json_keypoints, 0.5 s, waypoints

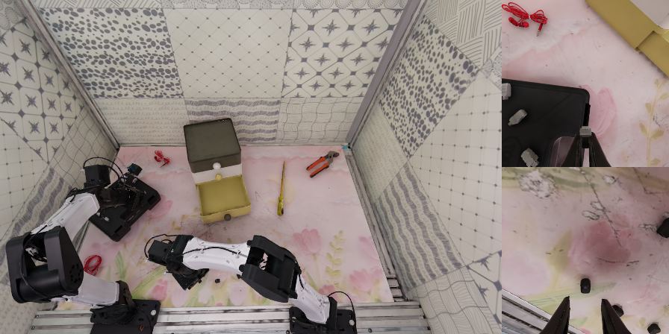R 104 101 44, 1 1 -100, 74 -67 0, 31. L 362 340 115, 55 -27 -79, -40 -92 4, 9. Camera -91 -79 908, 61 2 -79, 4 -100 1
{"right": {"points": [103.1, 99.9, 163.6, 85.1, 118.0, 43.6, 123.0, 83.7, 43.6]}, "left": {"points": [296.0, 372.4, 210.0, 355.8, 326.4, 115.6, 367.3, 352.8, 114.4]}}

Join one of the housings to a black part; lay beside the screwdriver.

{"right": {"points": [104.3, 100.2, 139.1, 84.0, 117.4, 19.2, 122.5, 82.5, 18.9]}, "left": {"points": [296.1, 372.3, 210.1, 357.6, 330.4, 115.4, 365.6, 348.8, 114.6]}}
